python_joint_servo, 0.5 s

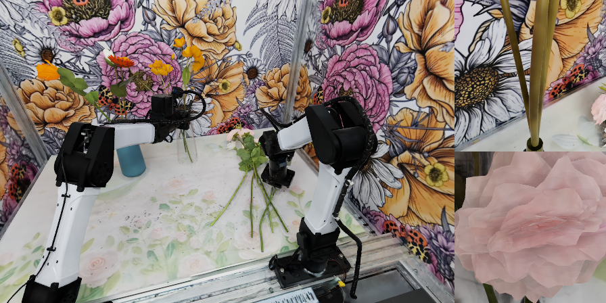R joints 2 92 47 -34 14 46, 294 -336 24, 21 -23 -95, -72 -70 1, 3. L joints -31 133 108 11 -1 1, 586 -42 217, 85 -47 -23, -49 -87 -4, 4. Camera -284 7 633, 80 -20 -57, -25 -97 0
right.servo_j([0.036, 1.611, 0.826, -0.589, 0.239, 0.795])
right.gripper.move(0.003)
left.servo_j([-0.533, 2.316, 1.880, 0.201, -0.024, 0.024])
left.gripper.move(0.004)

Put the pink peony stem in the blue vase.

right.servo_j([0.036, 1.611, 0.826, -0.589, 0.239, 0.800])
right.gripper.move(0.000)
left.servo_j([-0.534, 2.317, 1.892, 0.172, -0.027, 0.026])
left.gripper.move(0.046)
